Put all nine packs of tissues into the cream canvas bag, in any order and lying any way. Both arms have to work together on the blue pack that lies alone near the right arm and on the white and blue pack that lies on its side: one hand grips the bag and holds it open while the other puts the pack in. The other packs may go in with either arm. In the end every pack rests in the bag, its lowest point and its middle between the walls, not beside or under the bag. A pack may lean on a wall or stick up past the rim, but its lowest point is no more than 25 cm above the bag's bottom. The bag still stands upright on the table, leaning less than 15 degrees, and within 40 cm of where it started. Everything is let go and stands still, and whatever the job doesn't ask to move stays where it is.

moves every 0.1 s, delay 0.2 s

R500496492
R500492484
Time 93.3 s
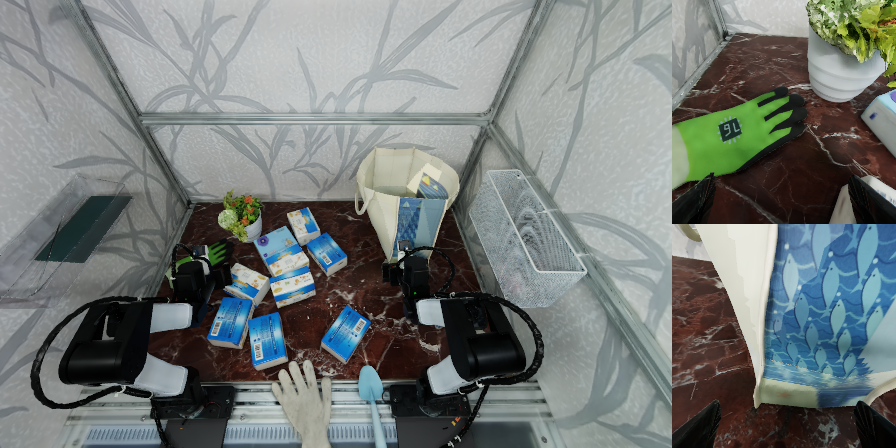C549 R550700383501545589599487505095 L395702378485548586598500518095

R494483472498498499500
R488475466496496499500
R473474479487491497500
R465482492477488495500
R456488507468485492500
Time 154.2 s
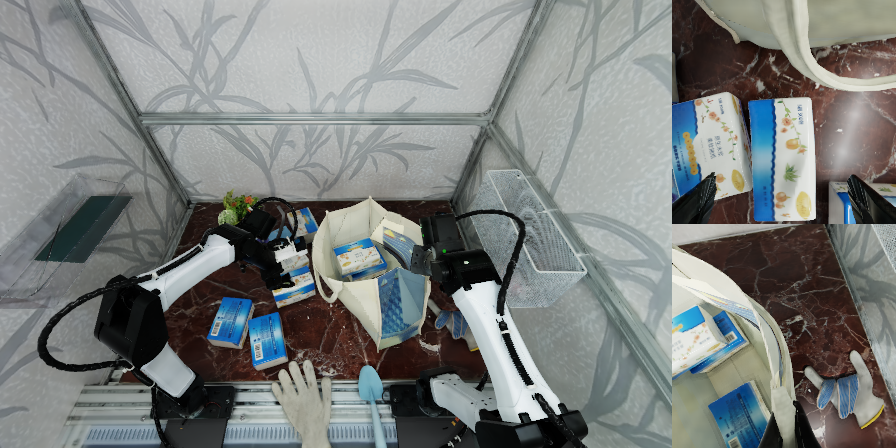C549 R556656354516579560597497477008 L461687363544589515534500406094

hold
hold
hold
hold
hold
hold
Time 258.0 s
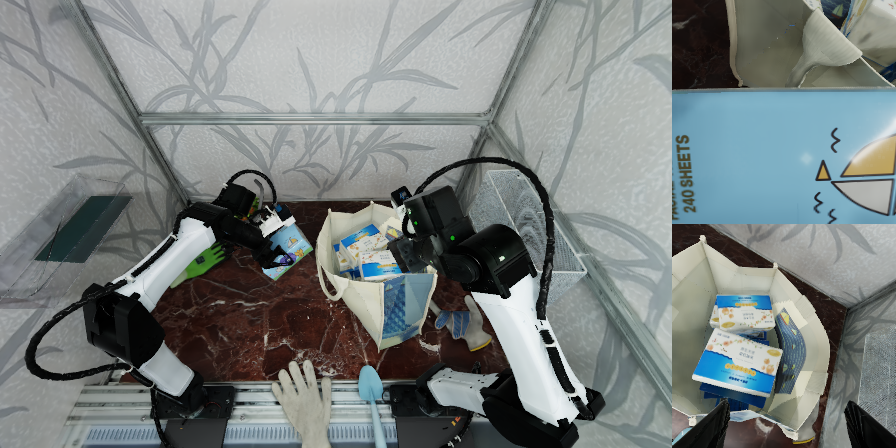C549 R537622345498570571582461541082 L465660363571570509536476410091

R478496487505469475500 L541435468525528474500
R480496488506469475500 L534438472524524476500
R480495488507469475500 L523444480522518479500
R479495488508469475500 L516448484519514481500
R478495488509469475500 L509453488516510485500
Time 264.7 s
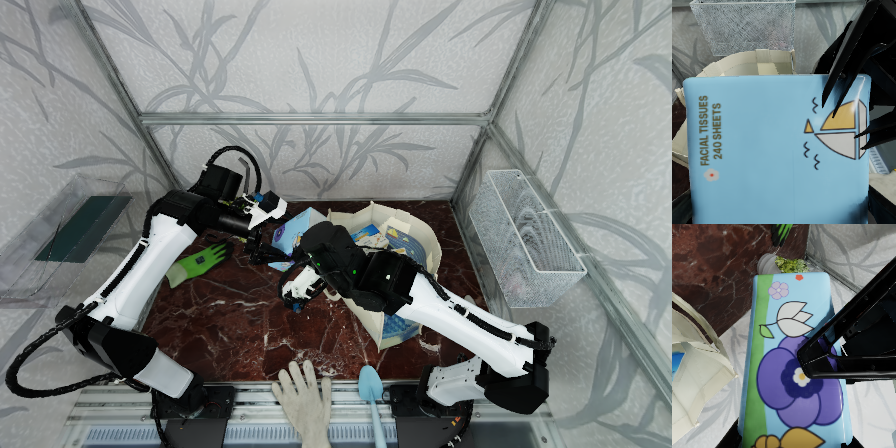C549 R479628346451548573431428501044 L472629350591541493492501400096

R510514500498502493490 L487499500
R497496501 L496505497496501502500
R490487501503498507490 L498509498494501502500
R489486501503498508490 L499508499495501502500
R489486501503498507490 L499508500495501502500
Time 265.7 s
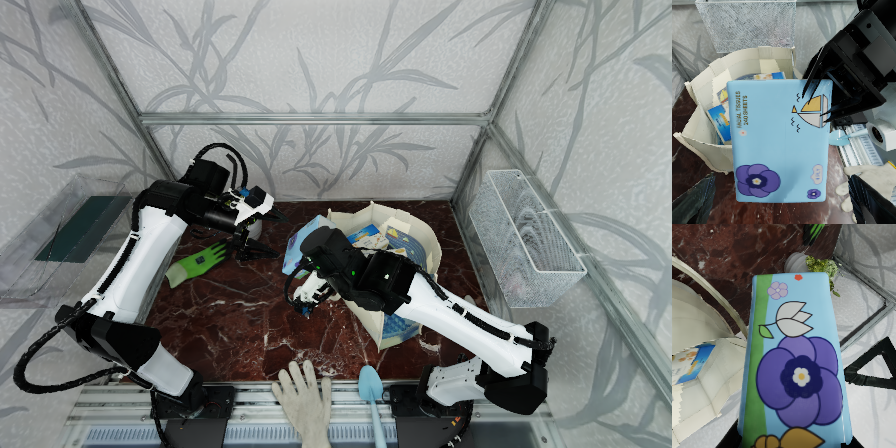C549 R485634347461555573423437507044 L466627350590542494493500400096

R498498499
R499498499
hold
hold
hold
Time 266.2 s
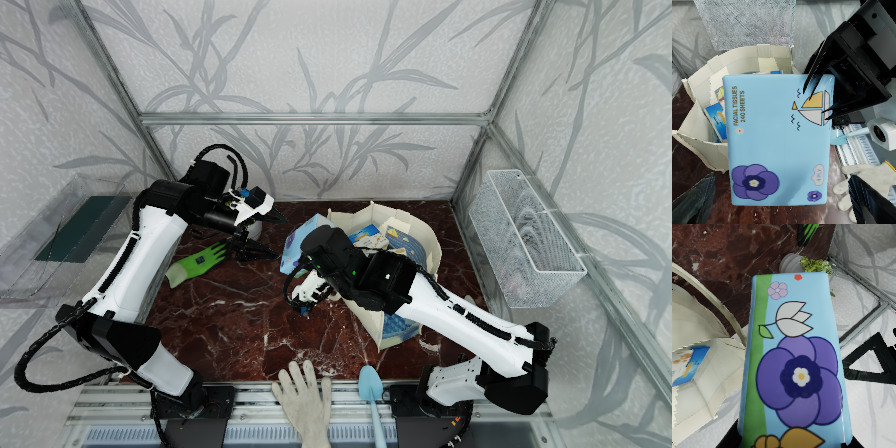C549 R484633346459554573424435506044 L466628350590543493493499400096

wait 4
R500502500
R502501501498502502504 L495498501
R503501501496505505500 L490497501499501499500
R506499503492511511500 L477489502502498502500
R509498505488517517500 L468483501505495505500
R511498506484521522500 L469485497508488513500
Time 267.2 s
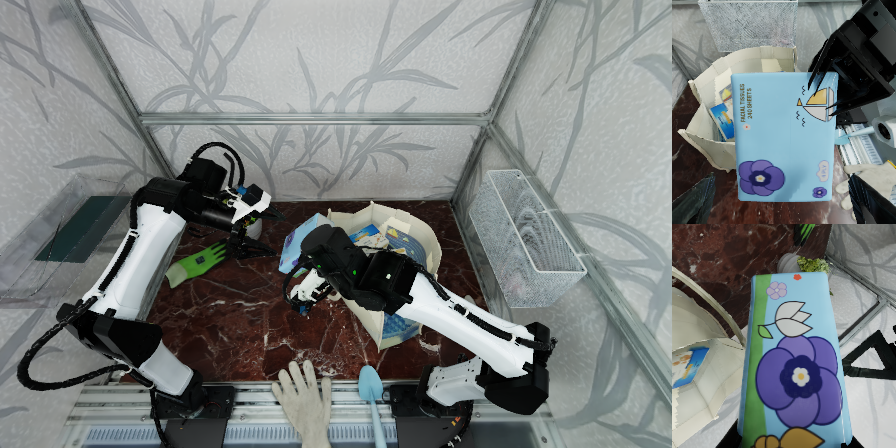C549 R484632346458554573427433508044 L464626352590542495494500400096

R512500507482524524500 L474494493508483520500
R512504508481526525500 L482502493504475522500
R512505507480527526500 L486499496503468521500
R512506507480527526500 L490498501502463515500
R513505507481528526500 L491498509501458509500
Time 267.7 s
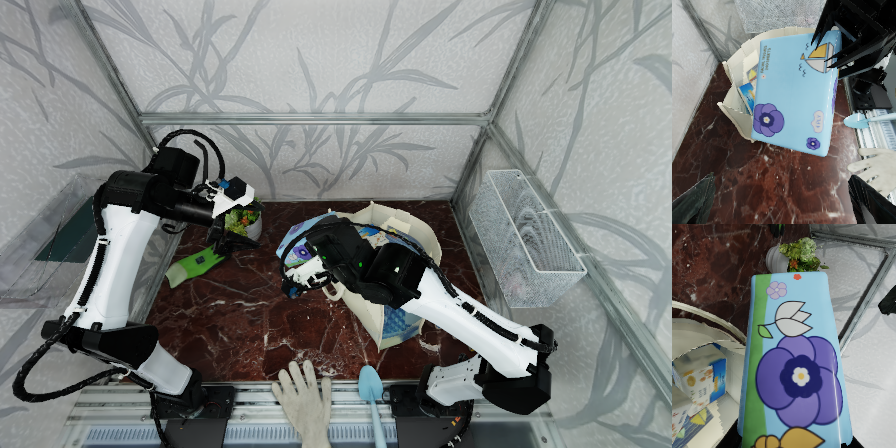C549 R487628348461555574454419536044 L455621352582555514510510401096

R513505507481528526500 L491500516499455502500
R513505507481529526500 L491497520500453496500
R514506507482529526500 L491493521501454491500
R514507507482530526500 L491489521503456487500
R515508507482530526500 L492486519505461485500
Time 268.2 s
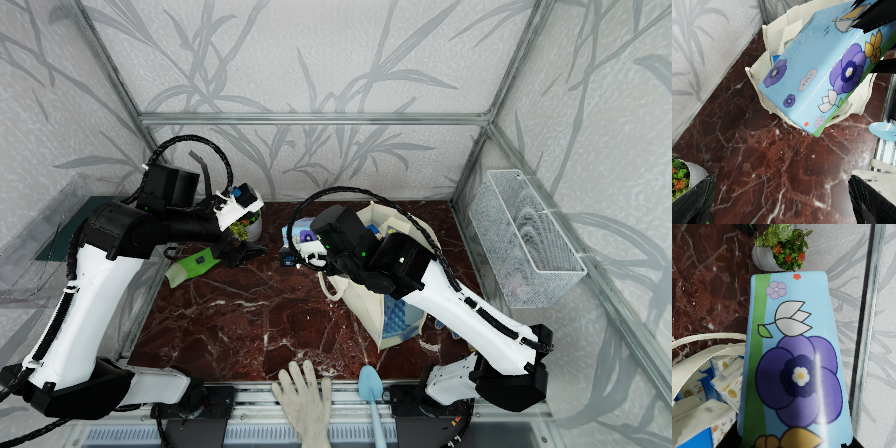C549 R491626350466558574498421561044 L455622349564564543548510413096

R514508508483531526500 L492485517505466484500
R515508507483531525500 L492485515506474487500
R515509507484532524500 L493485514506479489500
R516510508484533524500 L494487511506485492500
R517511508485533523500 L495489508505490495500
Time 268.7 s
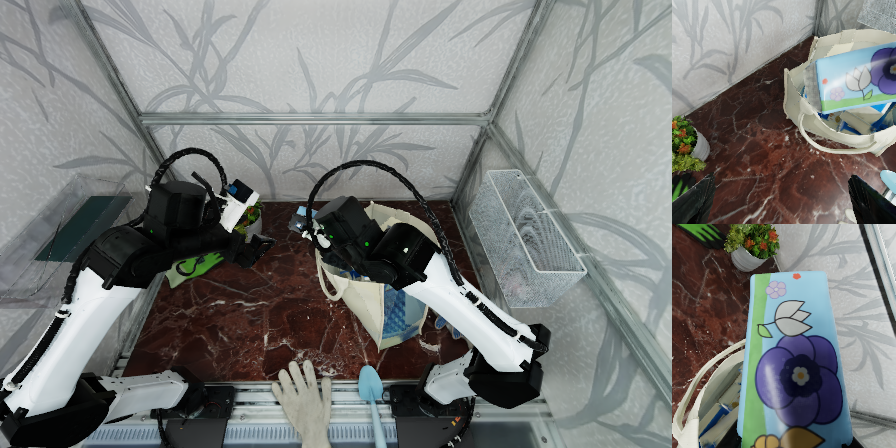C549 R495626352472562574544440567044 L454622352552557563576502435096

R518512508486534523500 L495490506505493496500
R518512508486535522500 L496491504505495497500
R518512508487536521500 L496491504506495498500
R519513509488537521500 L496492503505496498500
R521514510489538519500 L498494502503498499500
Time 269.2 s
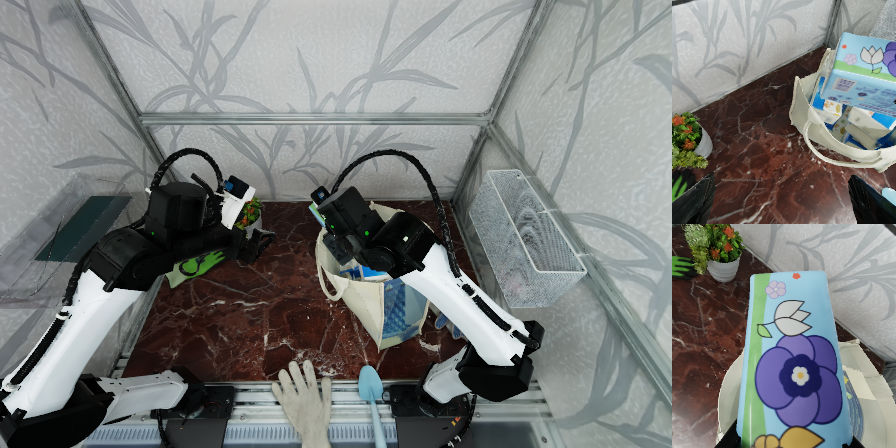C549 R500627355481568571584473547045 L453620354549554569582500442096

R523515510490538518500 L499497501
R523514511492539517500
R524515511493540516500
R524515512494541515500
R525516513495542514500
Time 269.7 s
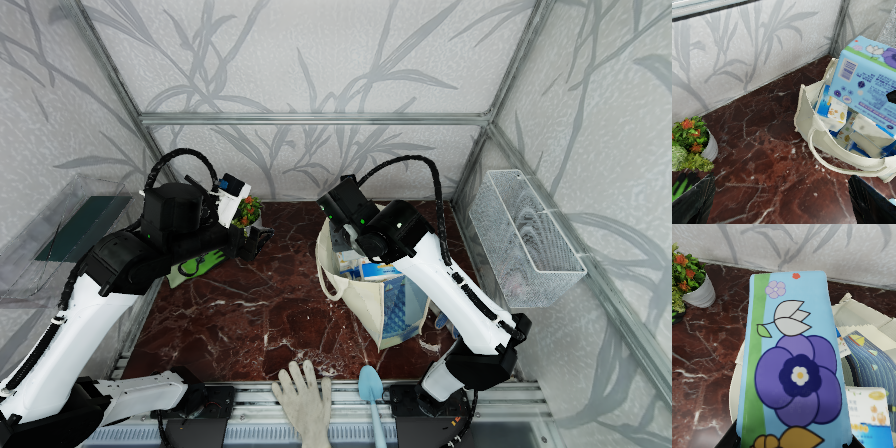C549 R505629358491573568599500513045 L452618354548551572583501444096

R526517514496542513500
R526518515497543511500
R525521520500543508500
R524525524501544506500
R521533528502537497500
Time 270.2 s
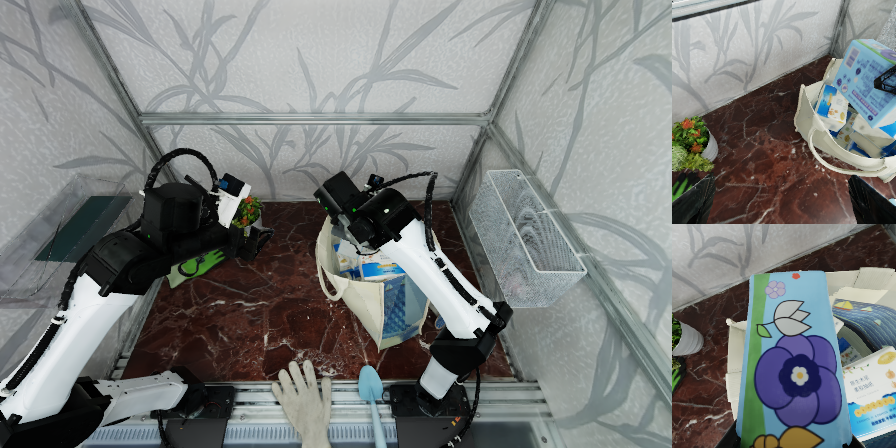C549 R509633363506577564592522466045 L452618354548551572583501444096

R517537532502531489500
R514540527499517479500
R512540522495506473500
R515536513494500474500
R516535508494498476500
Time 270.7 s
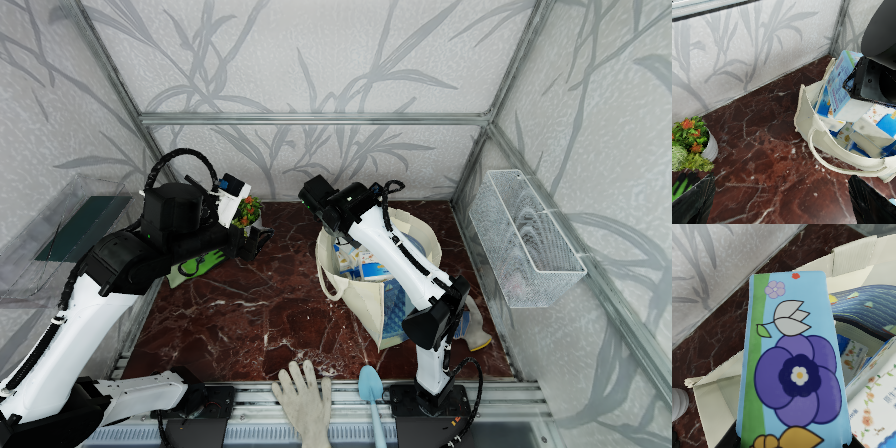C549 R510647374528577557575520437045 L452618354548551572583501444096

R515531504495498480500
R512526504498499485500
R512519504499499489500
R512513503500500490500
R512506501500500491500
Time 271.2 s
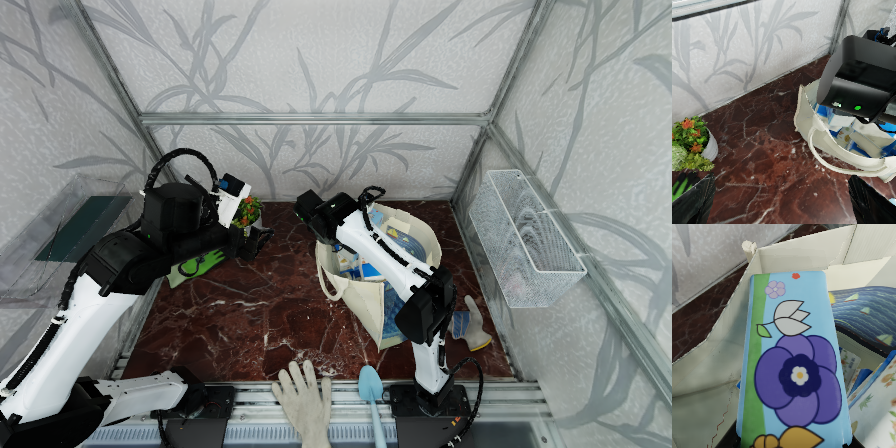C549 R511659376540575554578504437045 L452619354548551571583501444096

R511503499500500492500
R513503498499500492500
R514503498499500492500
R514502497498500492500
R513501497498500492500
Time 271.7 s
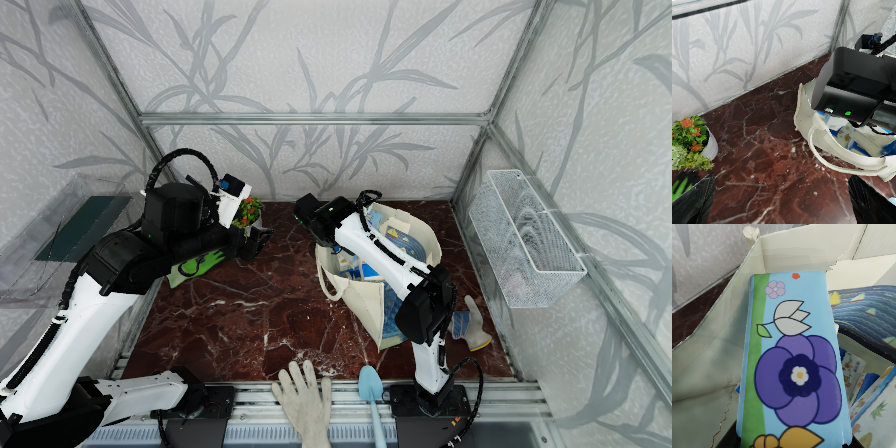C549 R511660377540573555578505437045 L452619354548551571583501444096

R511500496498500493500
R510500496498500495500
R508500497499500496500
R506500497
R504500499
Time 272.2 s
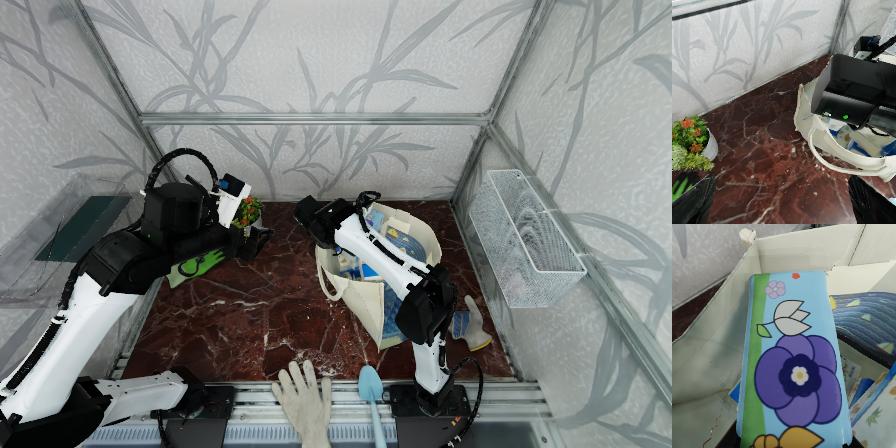C549 R513661377543571555578501438045 L452619354548551571583501444096

hold
hold
hold
hold
hold
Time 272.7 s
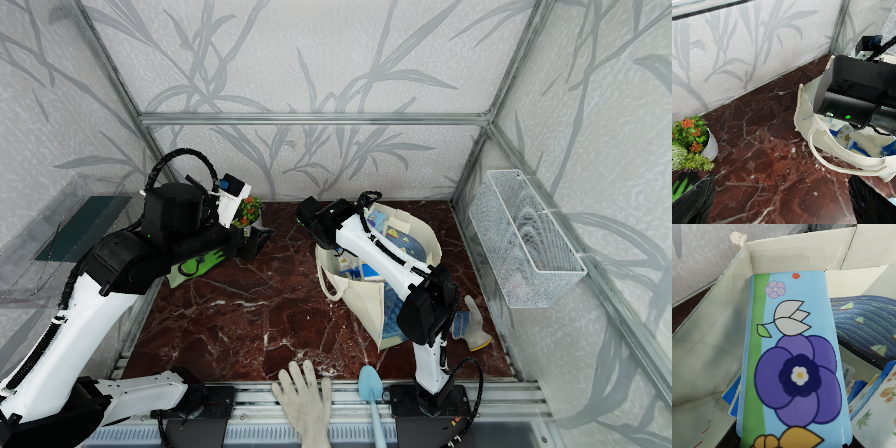C549 R514661377544571555578499438045 L452619354548551571583501444096

R499500500500500501522
R499500500500500501522
R499499500500500501514
hold
R497496498
R496492497499501500500
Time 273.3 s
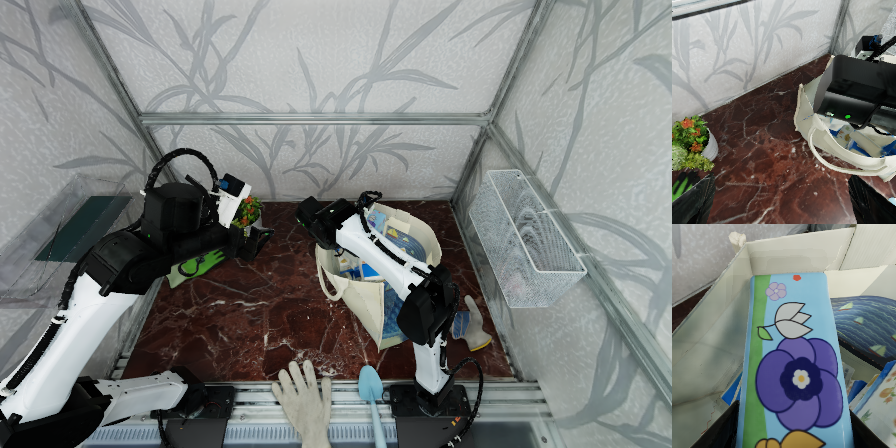C549 R514661377545571555578499438065 L452619354548551571583501444096

R493481495500500502500
R490472494502499503500
R487471491500493506500
R485470487497487508500
R486468485495477510500
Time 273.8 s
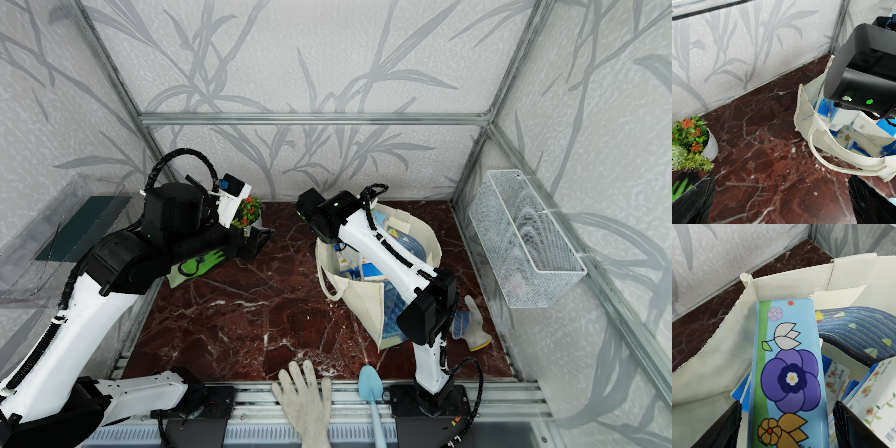C549 R514652376542571557578503438065 L452619354548551571583501444096

R488460482495468512500
R490460481497461511500
R489466484499458509500
R485476489502456505500
R479480494506454503500
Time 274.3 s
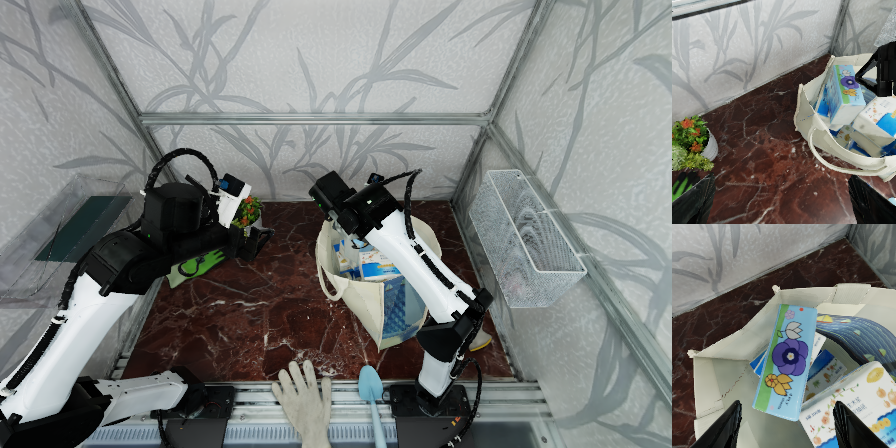C549 R515636368518575564592510462066 L452619354548551571583501444096

R477479495511454501500
R477474496516454502500
R478470496520457501500
R478468497523459501500
R477470499523464500500
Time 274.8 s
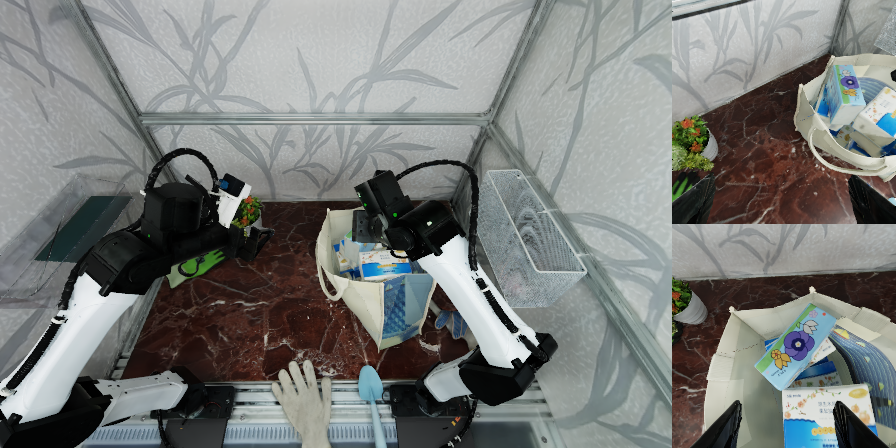C549 R517629361486571569599510510066 L452619354548551571583501444096

R477473501522469500500
R477477503518476501500
R478480505514481502500
R480483506510486503500
R482487507507490504500
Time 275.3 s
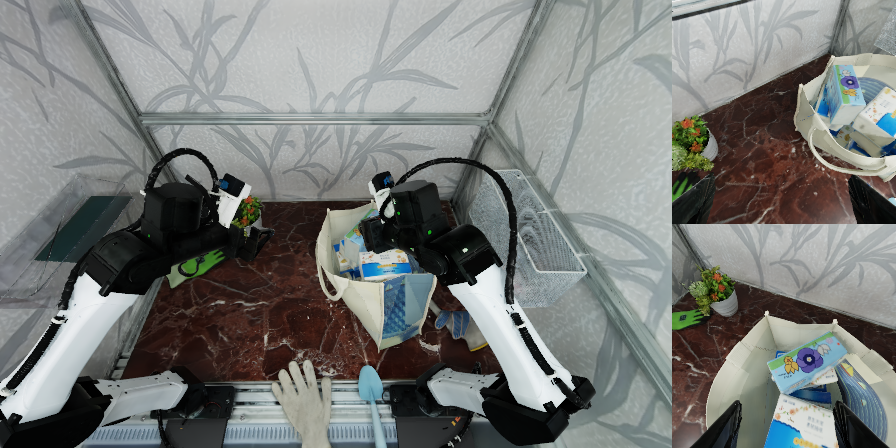C549 R517622358464557574590500544066 L452619354548551571583501444096

R484489506505493505500
R485490506505494505500
R486490506504495505500
R488492505504496504500
R491493504503497504500
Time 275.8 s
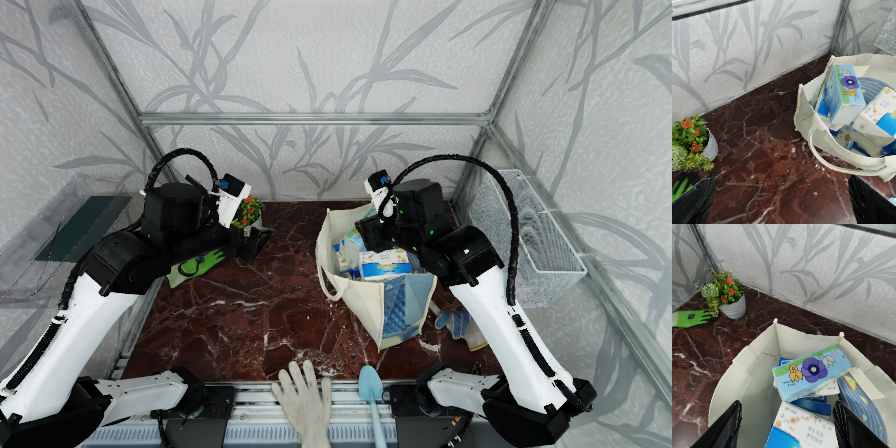C549 R514621358459554574587498549066 L452619354548551571583501444096

R494496504502498502500
R497500502
R499502502
R500503501
R500502500
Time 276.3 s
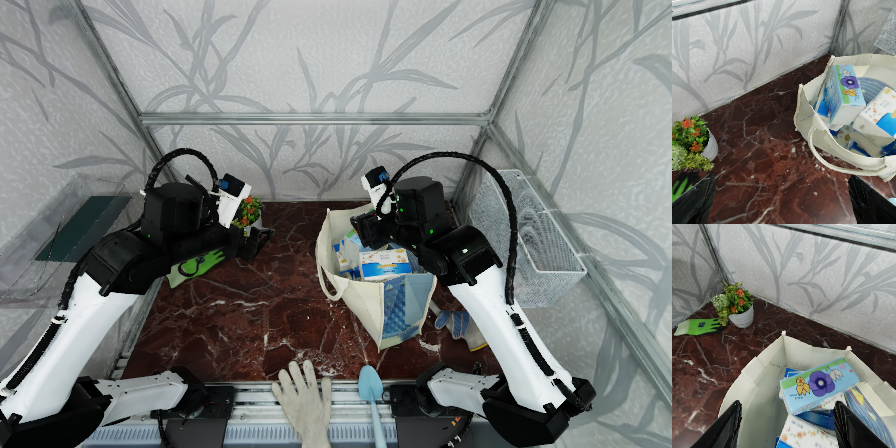C549 R512618359455550574586500552066 L452619354548551571583501444096

hold
hold
R502501500
R502501500
hold
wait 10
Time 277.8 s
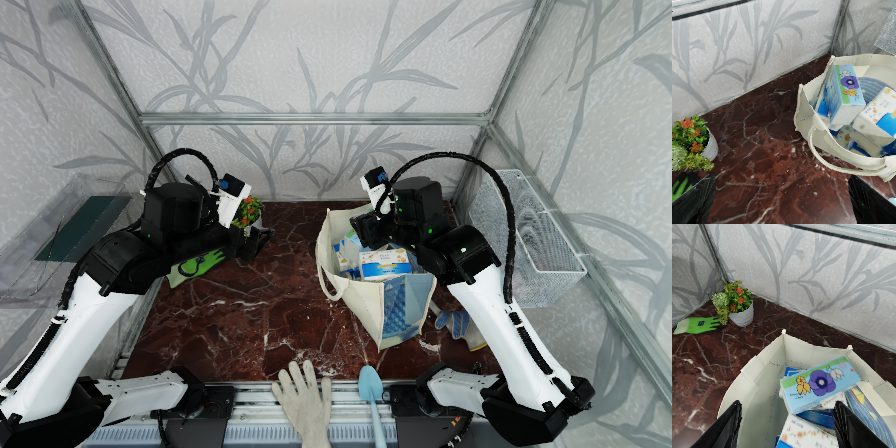C549 R512619359456551574586500552066 L452619354548551571583501444096

done
